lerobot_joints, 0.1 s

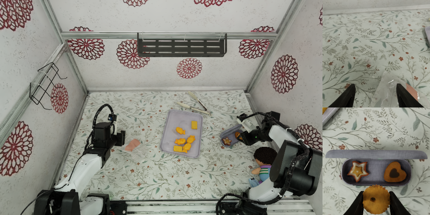R joints -24 92 57 -39 -23 -47, 331 -381 76, 43 24 -87, 46 -89 -2, 38. L joints -4 66 31 -2 3 2, 337 271 125, 80 -11 -59, -14 -99 1, 62. Camera -139 59 877, 65 -1 -76, -1 -100 0
{"right_j1.pos": -24.1, "right_j2.pos": 91.7, "right_j3.pos": 57.1, "right_j4.pos": -39.0, "right_j5.pos": -23.4, "right_j6.pos": -47.3, "right_grip.pos": 40, "left_j1.pos": -4.1, "left_j2.pos": 65.6, "left_j3.pos": 30.9, "left_j4.pos": -2.2, "left_j5.pos": 2.8, "left_j6.pos": 2.1, "left_grip.pos": 67}

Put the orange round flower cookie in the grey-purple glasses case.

{"right_j1.pos": -19.6, "right_j2.pos": 97.6, "right_j3.pos": 57.3, "right_j4.pos": -31.3, "right_j5.pos": -21.0, "right_j6.pos": -42.1, "right_grip.pos": 35, "left_j1.pos": -4.1, "left_j2.pos": 65.6, "left_j3.pos": 30.9, "left_j4.pos": -2.2, "left_j5.pos": 2.8, "left_j6.pos": 2.1, "left_grip.pos": 65}
